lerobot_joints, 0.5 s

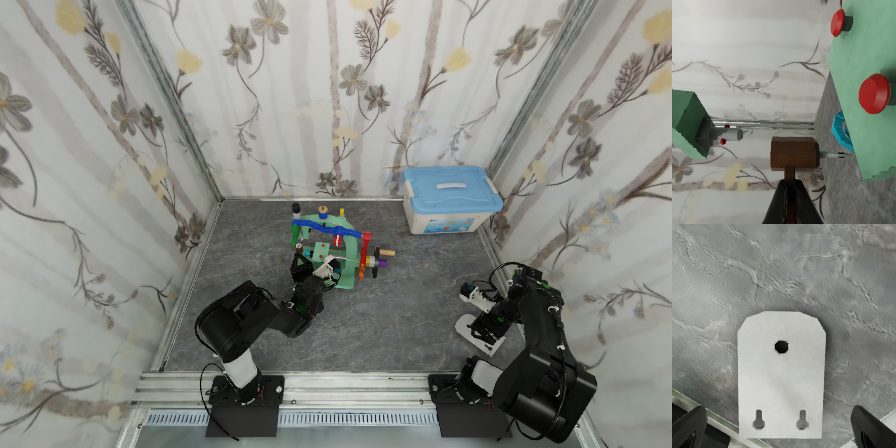R joints -31 66 44 -66 -5 -73, 155 -380 84, 8 7 -99, 66 -75 0, 94. L joints -43 98 26 66 -62 81, 348 179 149, 95 31 -5, -3 -6 -100, 6. Camera -126 60 897, 63 0 -78, 0 -100 0
{"right_j1.pos": -31.1, "right_j2.pos": 66.2, "right_j3.pos": 43.8, "right_j4.pos": -65.7, "right_j5.pos": -5.4, "right_j6.pos": -72.9, "right_grip.pos": 99, "left_j1.pos": -43.5, "left_j2.pos": 98.4, "left_j3.pos": 25.8, "left_j4.pos": 65.5, "left_j5.pos": -61.9, "left_j6.pos": 80.9, "left_grip.pos": 7}

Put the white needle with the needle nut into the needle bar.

{"right_j1.pos": -31.4, "right_j2.pos": 67.1, "right_j3.pos": 41.3, "right_j4.pos": -63.1, "right_j5.pos": -1.1, "right_j6.pos": -72.8, "right_grip.pos": 99, "left_j1.pos": -44.5, "left_j2.pos": 101.9, "left_j3.pos": 30.0, "left_j4.pos": 66.1, "left_j5.pos": -65.7, "left_j6.pos": 83.1, "left_grip.pos": 0}
